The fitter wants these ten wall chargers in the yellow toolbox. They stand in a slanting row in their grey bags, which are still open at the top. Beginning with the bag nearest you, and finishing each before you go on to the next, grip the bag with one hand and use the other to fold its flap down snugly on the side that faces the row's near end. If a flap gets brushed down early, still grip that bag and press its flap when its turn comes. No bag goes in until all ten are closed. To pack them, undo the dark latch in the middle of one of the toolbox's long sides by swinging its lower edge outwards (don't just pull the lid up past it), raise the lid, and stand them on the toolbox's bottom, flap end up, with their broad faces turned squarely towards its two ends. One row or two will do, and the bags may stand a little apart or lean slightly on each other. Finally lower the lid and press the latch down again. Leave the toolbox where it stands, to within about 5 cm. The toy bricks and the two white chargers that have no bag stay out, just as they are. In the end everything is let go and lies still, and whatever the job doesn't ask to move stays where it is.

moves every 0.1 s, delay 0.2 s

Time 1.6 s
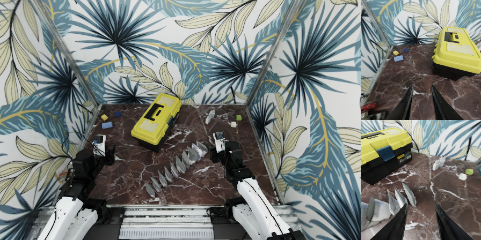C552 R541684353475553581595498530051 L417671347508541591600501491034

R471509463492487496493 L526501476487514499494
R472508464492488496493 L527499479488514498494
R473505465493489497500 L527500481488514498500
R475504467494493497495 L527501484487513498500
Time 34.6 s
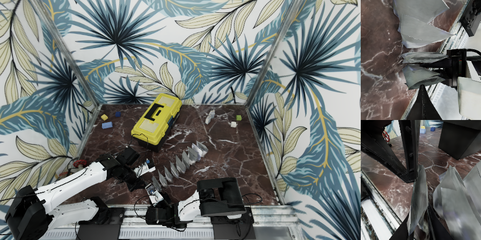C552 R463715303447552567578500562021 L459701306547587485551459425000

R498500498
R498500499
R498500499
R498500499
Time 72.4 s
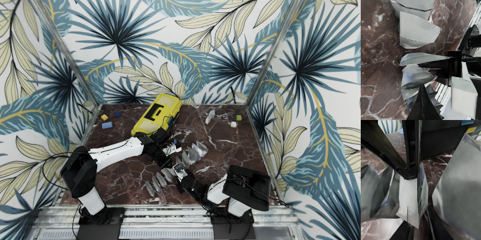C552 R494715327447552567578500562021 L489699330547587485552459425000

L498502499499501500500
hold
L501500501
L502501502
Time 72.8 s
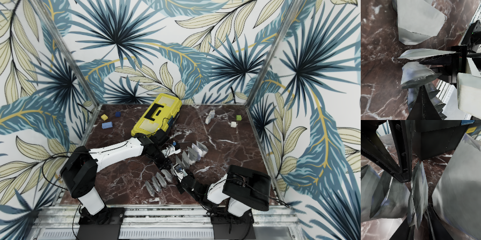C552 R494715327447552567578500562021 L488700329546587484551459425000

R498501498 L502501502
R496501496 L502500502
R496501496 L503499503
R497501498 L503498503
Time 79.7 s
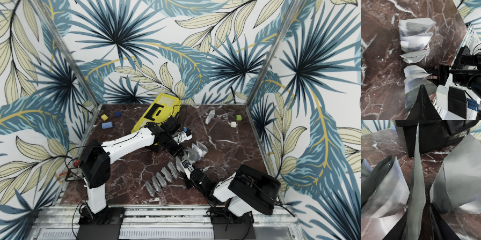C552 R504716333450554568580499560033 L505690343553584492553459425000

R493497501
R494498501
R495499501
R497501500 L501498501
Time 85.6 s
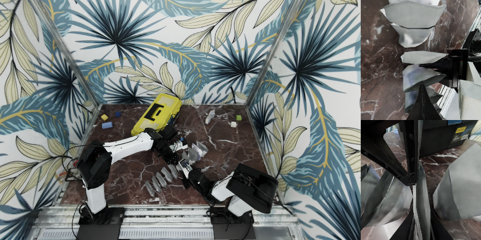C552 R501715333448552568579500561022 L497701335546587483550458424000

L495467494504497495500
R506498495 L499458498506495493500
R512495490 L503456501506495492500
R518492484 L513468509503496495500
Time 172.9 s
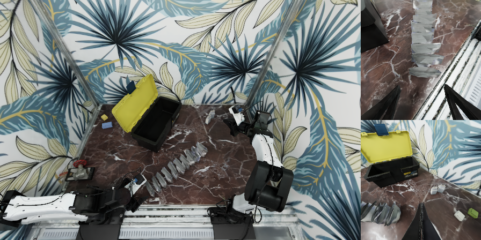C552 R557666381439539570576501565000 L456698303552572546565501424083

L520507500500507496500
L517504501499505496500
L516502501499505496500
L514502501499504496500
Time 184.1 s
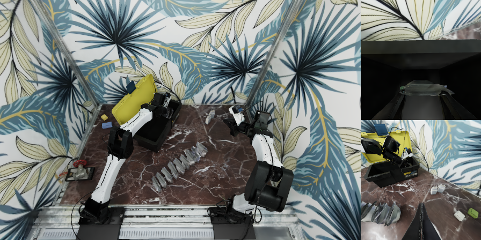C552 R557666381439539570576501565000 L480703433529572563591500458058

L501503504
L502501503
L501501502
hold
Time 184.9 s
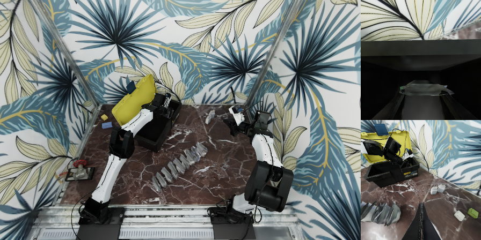C552 R557666381439539570576501565000 L480705434529572564591500458059

hold
hold
hold
L500482497
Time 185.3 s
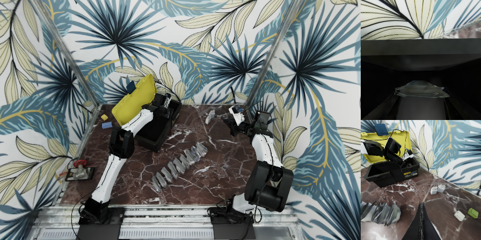C552 R557666381439539570576501565000 L481705434529571564591500458074

L498465495501500500500
L496446491503500499500
L494432486505500498500
L492419478507501497509
L494430482507501497509
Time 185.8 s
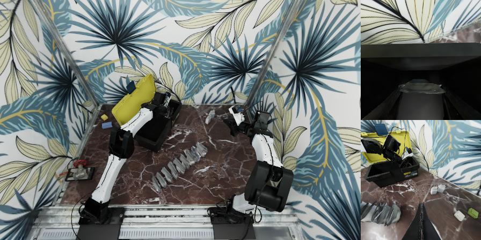C552 R557666381439539570576501565000 L480701433529572563591500458074

L493434479508501497505
L494455471506502498500
L493471460502504499500
L495472463504504499500
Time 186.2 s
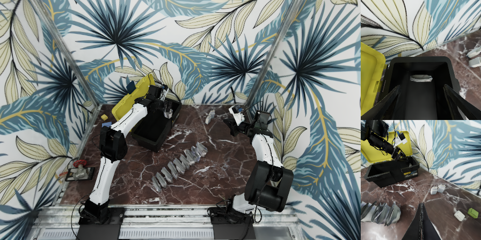C552 R557666381439539570576501565000 L477682428531567567591500458082

L498469465506505498500
L501472462506506498500
L502478456504507499500
L505479468504506498500
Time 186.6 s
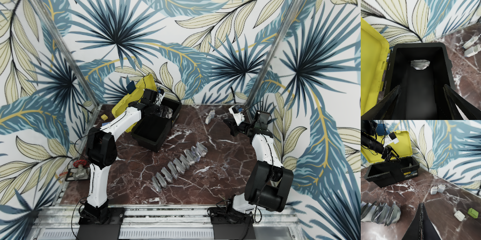C552 R557666381439539570576501565000 L473681416531570565590500457082

L504480468505506498500
L502482465504506499500
L500487455502507500500
L503482466504506499500
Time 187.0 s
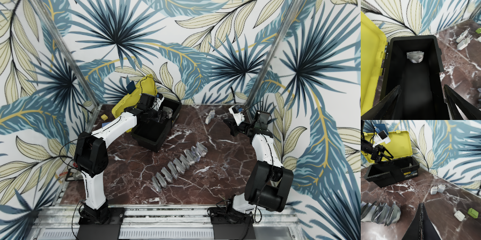C552 R557666381439539570576501565000 L471680403533571563588500453082

L502482466504506498500
L501485463503506499500
L499490455502507500500
L501488465502506499500
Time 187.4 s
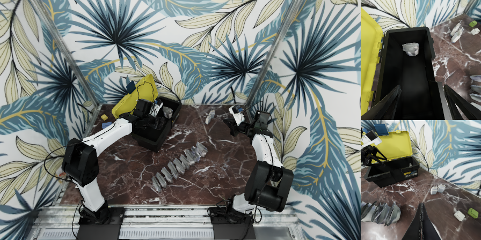C552 R557666381439539570576501565000 L470679393535571561586501449082

L501488465502506499500
L500490462502506499500
L498495452500507500500
L500492463501506500500
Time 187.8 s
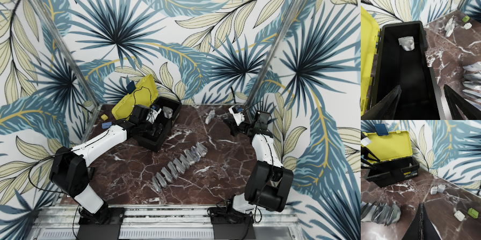C552 R557666381439539570576501565000 L469678382538571559584501446082

L499492463501506500500
L498497459500506501500
L496501449498507502500
L497498461499505501500
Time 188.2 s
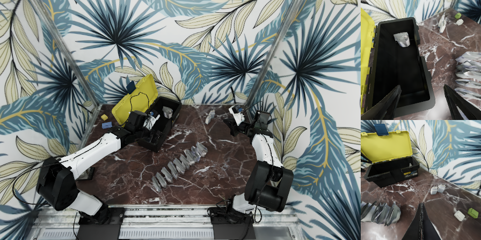C552 R557666381439539570576501565000 L468677371540571558581501442082

L495498462499505501500
L494502459498505502500
L493505449497506503500
L494502460498504502500
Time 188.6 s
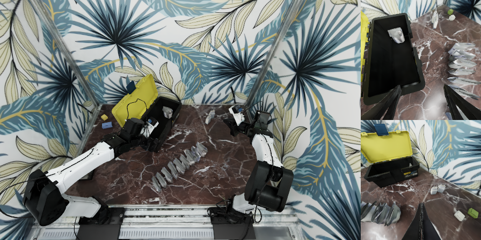C552 R557666381439539570576501565000 L467677358543572554578501437082

L492502461498503502500
L491505460497503502500
L490508451496503503500
L490505462497502502500
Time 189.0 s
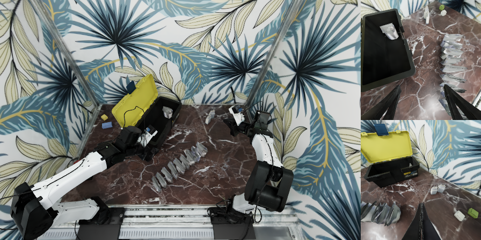C552 R557666381439539570576501565000 L466676347546572552574501432082

L489505463497501503500
L488508461497501503500
L488511452496502504500
L488509464497501503500
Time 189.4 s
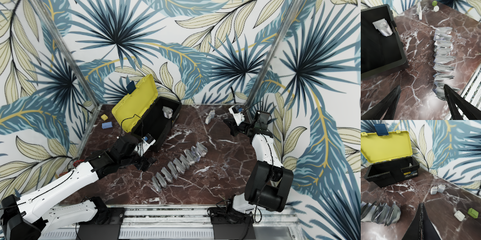C552 R557666381439539570576501565000 L465676333549573548569501428082

L487513466497500503500
L486519465496499504500
L487523457496501504500
L486525461497500504500
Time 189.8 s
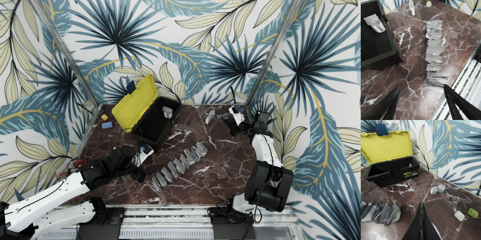C552 R557666381439539570576501565000 L464677323550574544566500425082

L486527469498498503500
L486528476498497504500
L488523483499496503500
L489517488499496502500
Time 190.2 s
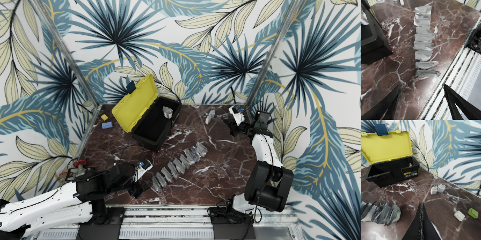C552 R557666381439539570576501565000 L462685309551577538561499421082

L492515494500496501500
L494515498500496501500
L496515500501497501500
L499512501501497501500
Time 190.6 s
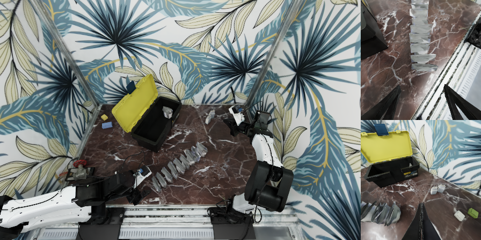C552 R557666381439539570576501565000 L461688305551577538561498421082

L501511501
L501511501
L500512501
L499508501
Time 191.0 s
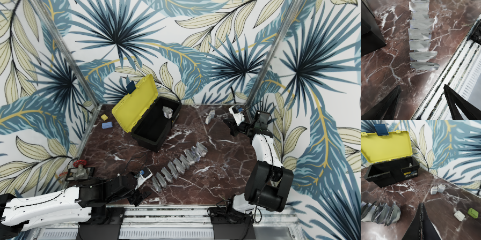C552 R557666381439539570576501565000 L461692305549578538562499422082

L499505502
L498503502
L498503502
L497504502
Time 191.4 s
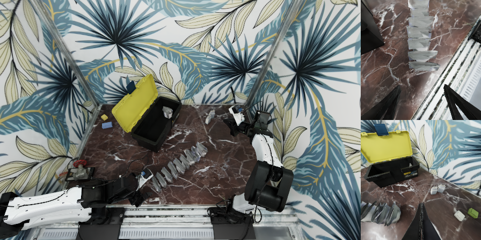C552 R557666381439539570576501565000 L462693305549578538562499422082

L496504502
L497503501
L498501501
hold
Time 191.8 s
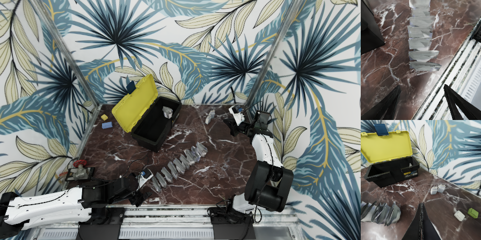C552 R557666381439539570576501565000 L461694305548578539563500423082

hold
hold
hold
L508508507500506500500
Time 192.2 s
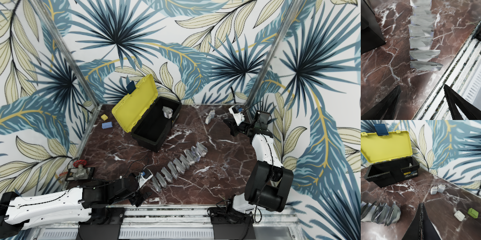C552 R557666381439539570576501565000 L461695305548578540564500423082

L514515513500510500500
L519518516500513499500
L518512508500513499500
L520507503501511497500
L519505502501508496500
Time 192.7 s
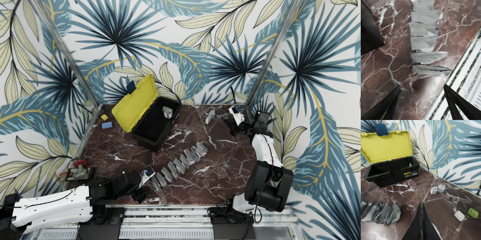C552 R557666381439539570576501565000 L463700310547580538561501421082

L517507504501506497500
L514508504500505498500
L512507504500504498500
L510505504500503498500
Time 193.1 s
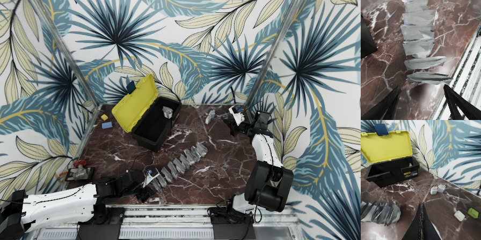C552 R557666381439539570576501565000 L467703311551578536557501418082

L511503504500503497500
L510505503500503498500
L508506503499503499500
L506504501
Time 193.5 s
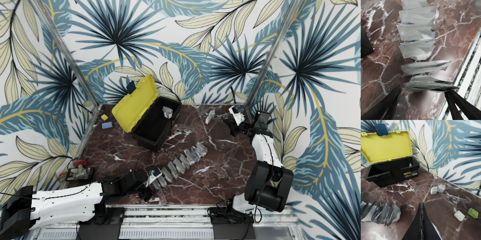C552 R557666381439539570576501565000 L469705312551578536556501417082

L505501501
L504500499
L503500499
L503501499
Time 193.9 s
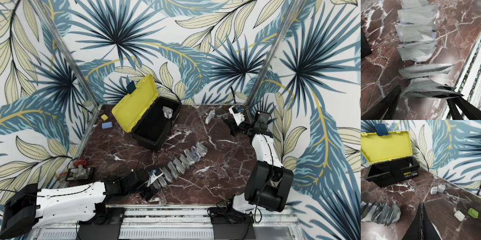C552 R557666381439539570576501565000 L470706313551578536556501417082

L502501499
L502501499
L502500499
hold
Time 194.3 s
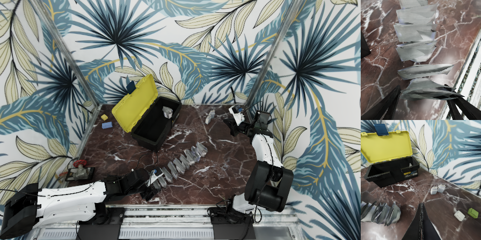C552 R557666381439539570576501565000 L471707313552578535555500416082

hold
hold
L500499501500499500460
L500499501500499500460
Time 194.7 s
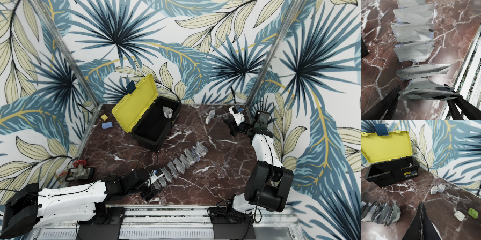C552 R557666381439539570576501565000 L471707312552578534554500416082

L500499501500499499477
L500499500500499500484
L500499500500499500484
L500499500500500500484
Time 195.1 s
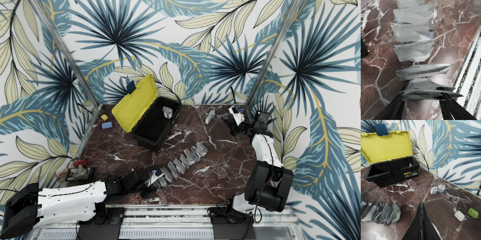C552 R557666381439539570576501565000 L471707312552578534554500416057

L496488497
L492477494
L486455502503500496490
L482439511505499493490
L479435519505499493490
